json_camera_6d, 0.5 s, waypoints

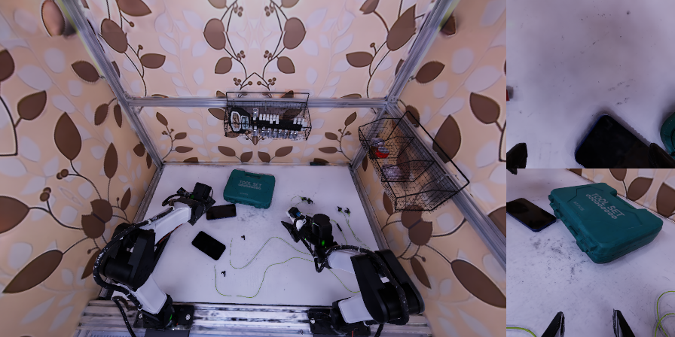R 145 222 862, -61 -25 75, 71 -59 37, 34. L -247 184 923, -19 18 96, 67 -70 27, 93. Camera 896, -2 -65 -76
{"right": {"position": [0.145, 0.222, 0.862], "rotation": [-0.353, -0.765, -0.539, 0.713, -0.593, 0.375], "gripper": 0.034}, "left": {"position": [-0.247, 0.184, 0.923], "rotation": [-0.720, -0.694, -0.014, 0.666, -0.697, 0.266], "gripper": 0.093}}

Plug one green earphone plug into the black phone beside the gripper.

{"right": {"position": [0.065, 0.241, 0.862], "rotation": [-0.501, -0.636, -0.587, 0.322, -0.767, 0.555], "gripper": 0.033}, "left": {"position": [-0.233, 0.186, 0.927], "rotation": [-0.929, -0.370, -0.022, 0.314, -0.816, 0.485], "gripper": 0.093}}
